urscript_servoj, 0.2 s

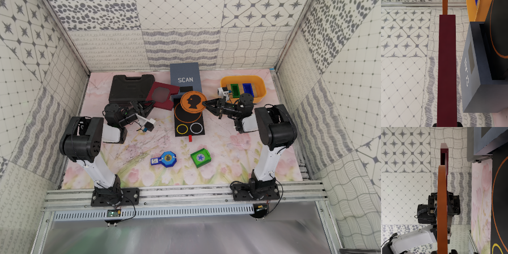R joints 9 106 39 67 -65 89, 365 -101 170, 30 95 0, -1 0 -100, 6. L joints -5 101 31 69 52 92, 377 142 170, 55 -84 -1, -1 0 -100, 13. Camera -187 -10 941, 49 -2 -87, -4 -100 0
servoj([0.1506, 1.8544, 0.6833, 1.1652, -1.1320, 1.5530]) # right
rq_move(237) # right
servoj([-0.0860, 1.7621, 0.5475, 1.1976, 0.9064, 1.6007]) # left
rq_move(219) # left

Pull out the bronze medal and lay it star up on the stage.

servoj([0.1508, 1.8581, 0.6816, 1.1780, -1.1312, 1.3224]) # right
rq_move(255) # right
servoj([-0.0113, 1.8051, 0.5604, 1.2221, 0.9458, 1.6035]) # left
rq_move(255) # left
